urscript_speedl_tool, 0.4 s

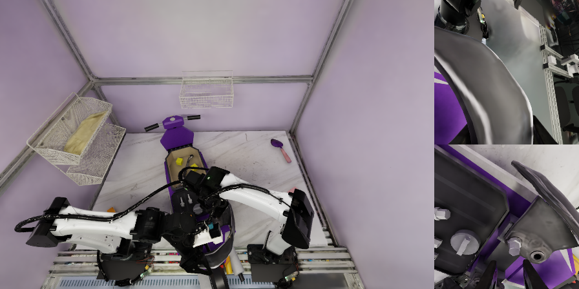R -25 705 261, -3 100 2, 80 3 -60, 29. L -33 679 83, 69 58 -44, -1 -60 -80, 49. Camera 869, -1 76 65, 100 1 0

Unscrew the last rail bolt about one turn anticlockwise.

speedl(in_tool([0.001, 0.001, 0.000, -0.01, 0.00, 0.00]), a=5) # right
rq_move(175) # right
speedl(in_tool([0.000, 0.007, -0.002, -0.03, 0.00, 0.01]), a=5) # left
rq_move(166) # left
